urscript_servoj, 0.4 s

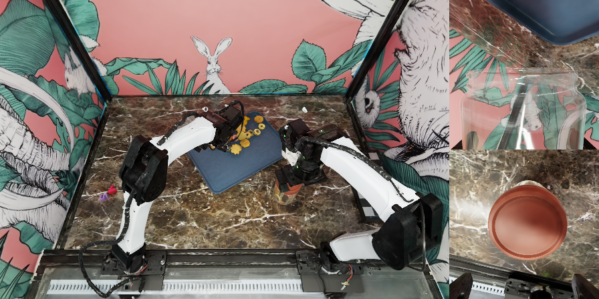R joints 26 78 68 -79 -1 10, 199 -204 154, -2 3 -100, 26 -97 -3, 93. L joints -39 122 100 -58 -55 77, 426 130 148, 60 56 -57, -80 49 -35, 82. Camera -139 8 871, 55 1 -83, 0 -100 -2
servoj([0.4490, 1.3678, 1.1828, -1.3730, -0.0247, 0.1810]) # right
rq_move(2) # right
servoj([-0.6769, 2.1212, 1.7517, -1.0189, -0.9671, 1.3408]) # left
rq_move(30) # left

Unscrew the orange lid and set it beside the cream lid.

servoj([0.4493, 1.3708, 1.1713, -1.3695, -0.0006, 0.1902]) # right
rq_move(0) # right
servoj([-0.6820, 2.1502, 1.7625, -1.0925, -1.0291, 1.3262]) # left
rq_move(142) # left
